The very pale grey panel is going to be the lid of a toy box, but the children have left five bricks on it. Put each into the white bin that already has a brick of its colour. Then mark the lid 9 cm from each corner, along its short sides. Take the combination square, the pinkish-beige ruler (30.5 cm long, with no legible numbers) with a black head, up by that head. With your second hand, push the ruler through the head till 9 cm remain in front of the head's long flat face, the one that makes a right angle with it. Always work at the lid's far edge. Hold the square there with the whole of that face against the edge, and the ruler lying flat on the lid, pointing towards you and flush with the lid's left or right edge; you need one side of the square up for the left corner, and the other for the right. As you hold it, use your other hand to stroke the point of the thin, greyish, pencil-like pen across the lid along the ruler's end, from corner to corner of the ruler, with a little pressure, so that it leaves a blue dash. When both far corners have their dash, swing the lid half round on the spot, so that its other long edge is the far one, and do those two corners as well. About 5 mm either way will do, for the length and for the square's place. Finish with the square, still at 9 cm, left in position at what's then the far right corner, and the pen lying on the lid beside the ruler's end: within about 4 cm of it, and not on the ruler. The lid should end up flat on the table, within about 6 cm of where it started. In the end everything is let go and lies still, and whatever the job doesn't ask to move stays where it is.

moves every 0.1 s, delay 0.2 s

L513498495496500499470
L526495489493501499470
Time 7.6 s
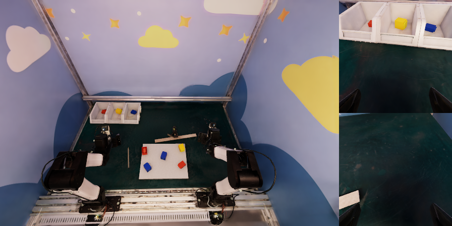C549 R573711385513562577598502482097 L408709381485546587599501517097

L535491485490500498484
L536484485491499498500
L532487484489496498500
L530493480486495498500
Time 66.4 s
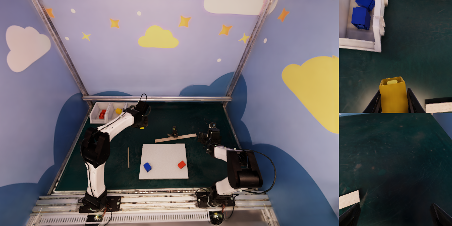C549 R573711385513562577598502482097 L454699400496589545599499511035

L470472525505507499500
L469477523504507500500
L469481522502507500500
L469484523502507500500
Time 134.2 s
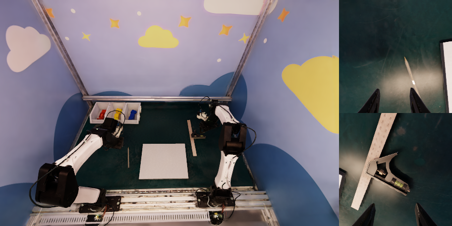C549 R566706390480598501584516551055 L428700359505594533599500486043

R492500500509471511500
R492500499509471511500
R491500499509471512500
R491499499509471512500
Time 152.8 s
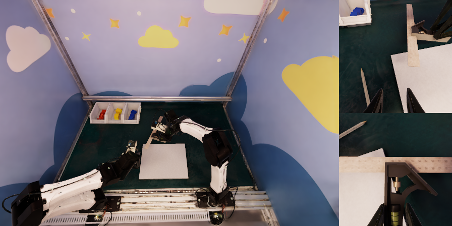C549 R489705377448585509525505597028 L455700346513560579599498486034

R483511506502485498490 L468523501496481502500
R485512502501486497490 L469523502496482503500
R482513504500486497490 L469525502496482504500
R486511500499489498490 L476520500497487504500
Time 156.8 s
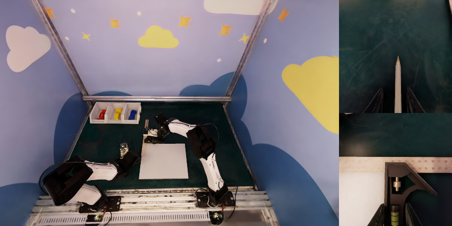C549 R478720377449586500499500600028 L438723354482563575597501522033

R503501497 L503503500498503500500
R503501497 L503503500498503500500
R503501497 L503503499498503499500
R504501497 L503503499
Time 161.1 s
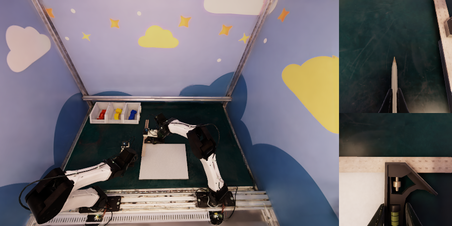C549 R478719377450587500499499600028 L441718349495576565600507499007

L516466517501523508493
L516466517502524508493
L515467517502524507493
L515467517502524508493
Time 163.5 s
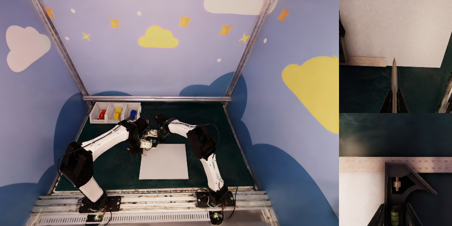C549 R478720377450587500499499600028 L462701346510599496507496400007

L496509517508503501493
L498508520509502501493
L498507522509502500493
L498505523510501500493
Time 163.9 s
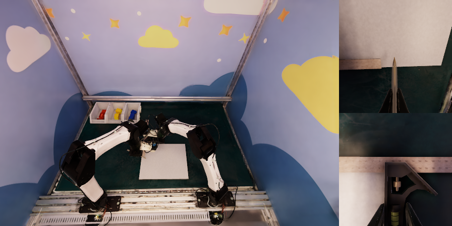C549 R478720377450587500499499600028 L461705344508599493501493400007

L497506523509501500493
L497506522509501501493
L499503522509500501493
L500501521509500501493
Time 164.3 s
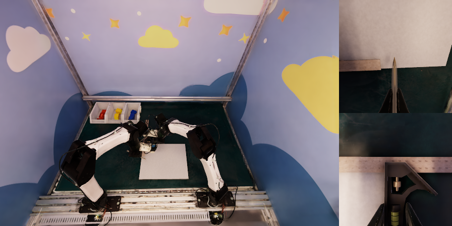C549 R478720377450587500499499600028 L460708344508599494501494400007

L500499521509500501493
L499499520509500501493
L499498520508500501493
L499498520508500501493
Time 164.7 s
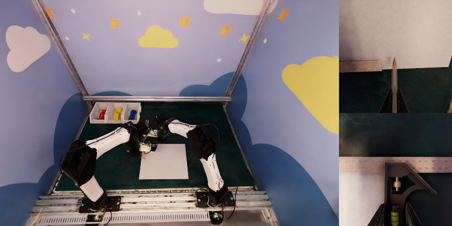C549 R478720377450587500499499600028 L460708345509599494501494400007

L499498518508500501493
L499497515507501501493
L500497511505501501493
L500496507503500501493
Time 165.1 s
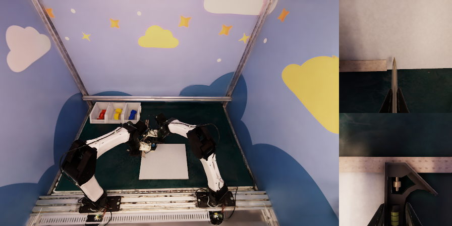C549 R478720377450587500499499600028 L460709348509600498501498400007

L501497504
L500498501
hold
hold
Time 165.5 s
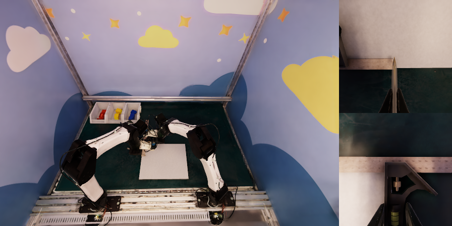C549 R478720377450587500499499600028 L460708350508600501500501400007

hold
L500503499
L500507500499500499493
L500510499
L499513498498499499493
L497513495497500500493
L495514492495500502493
L493513490495500503493
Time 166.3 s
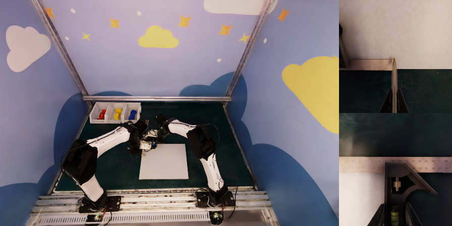C549 R478720377450587500499499600028 L460709351508600502501502400007

L492513489495500503493
L493510490496500502493
L493509491496500502493
L489509491496500502493
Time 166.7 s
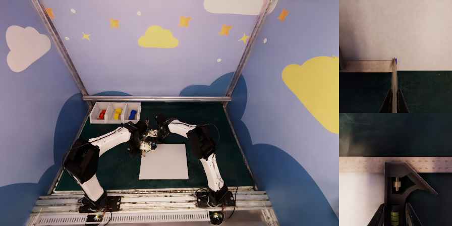C549 R478720377450587500499499600028 L460711351507600500501500400007

L485509491496500502493
L482508491497500503493
L479508490497501503493
L476507490498501505493
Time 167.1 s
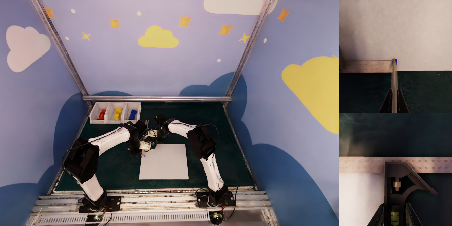C549 R478720377450587500499499600028 L459711351509600499502499400007

L473507490498500505493
R502500499 L471506489497500506493
R503500498 L469506488497500507493
R503500497 L467505488497500508493
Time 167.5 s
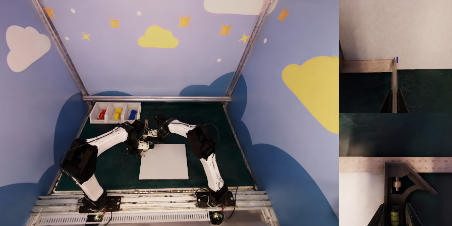C549 R478720377449586501499498600028 L458712351514599500501500400007

R502500497 L466505487497500509493
R502500497 L469502486497500509493
R503500497 L475499485497501507493
R503500498 L480495484497502505493
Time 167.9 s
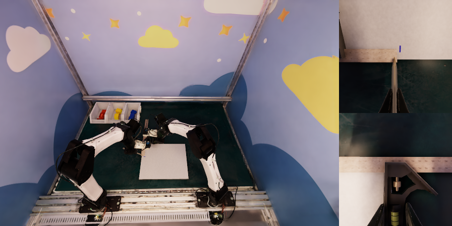C549 R478720377449586501499498600028 L452711352512599501502501400007

R503500498 L483491485498501503493
R502500497 L489486488500502500493
R502500497 L491484489
R502500497 L493489490
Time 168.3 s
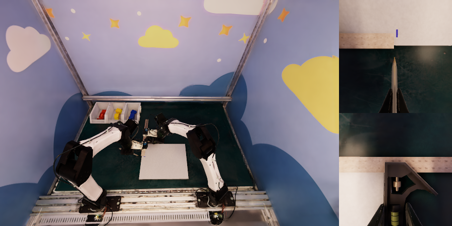C549 R478720377449586501499498600028 L447710351508600500502500400007

R503500498 L495493491
R503500498 L498495493
R503500498 L498495494
R502500498 L499495494
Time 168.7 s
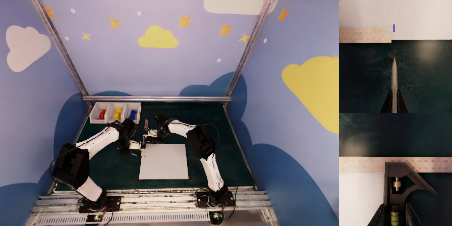C549 R478720377449586501499498600028 L446708350508600500501500400007

R502500498 L499495495
R502500498 L499496495
R502501498 L499498496
L500501497
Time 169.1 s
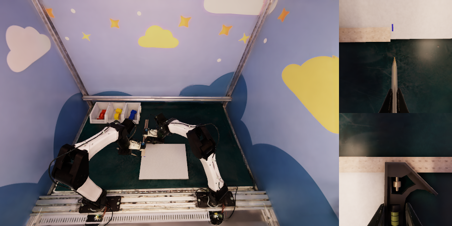C549 R478720377449586501499499600028 L445707349508600501501501400007

L500502497
L500503498
L500502498
hold
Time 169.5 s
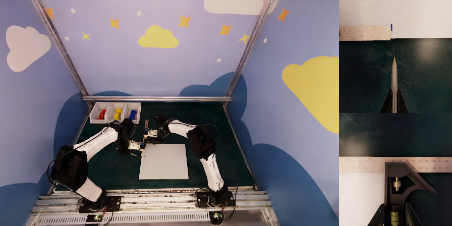C549 R478720377450586500499499600028 L445706348508600500500500400007

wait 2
L512500500
L522500501
L521500502
L524500504
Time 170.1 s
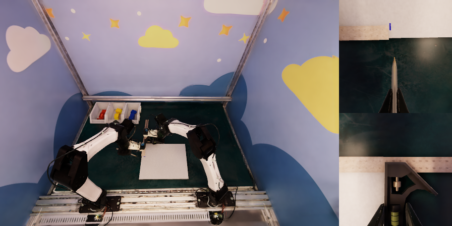C549 R478720377450586500499499600028 L446707348508600500500500400007

L523500507501497499493
L524500508501497499493
L521500507501497499493
L519501508502497499493
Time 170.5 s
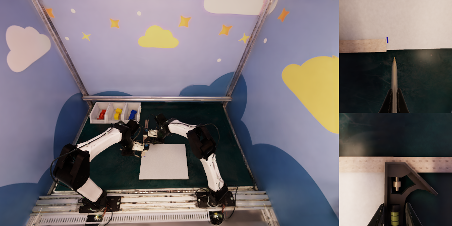C549 R478720377449586500499499600028 L451707347508600499499499400007

L517502508502497499493
L517503509
L516503509
L516503510
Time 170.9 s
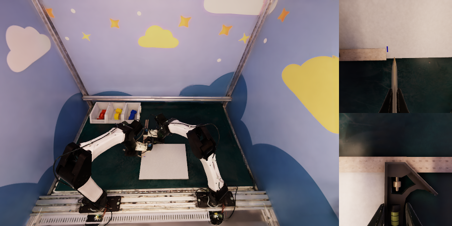C549 R478720377450586500499499600028 L456707347508600499500499400007

L516503510
L514502510
L511501509
L509500508
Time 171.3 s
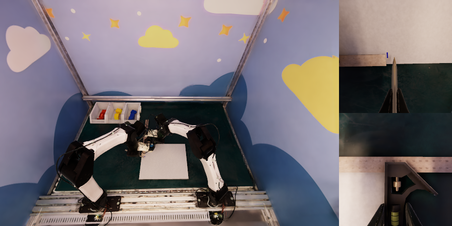C549 R478720377450586500499499600028 L458708347508600499501499400007

L508500508
L506500506
L503500504
L501500503
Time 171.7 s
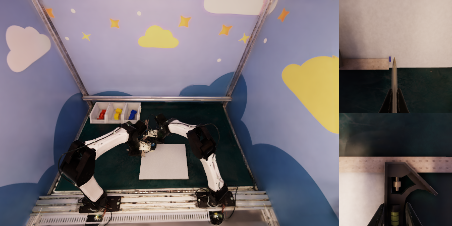C549 R478720377450586500499499600028 L460709348509600500501500400007

hold
hold
hold
hold
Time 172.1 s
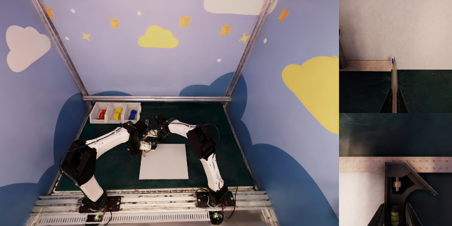C549 R478720377450586500499499600028 L460708349509600500502500400007

L498503501
L497505502
L497508503
L496510502
L494511499499502501493
L492511496498502503493
L489512493496501504493
